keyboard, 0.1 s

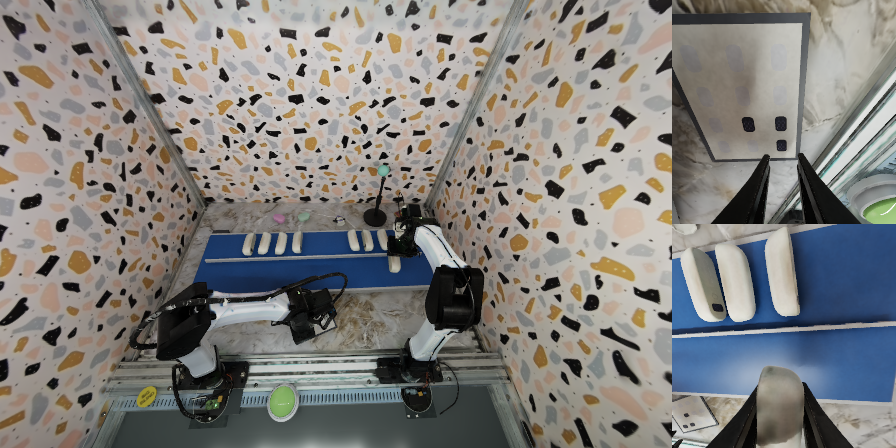R 245 746 509, -13 96 26, 99 14 -2, 36. L -86 833 247, 1 100 0, 38 0 -93, 27. Camera 873, 2 75 66, 100 -3 0

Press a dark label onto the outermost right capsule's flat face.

R> x17 L> x1
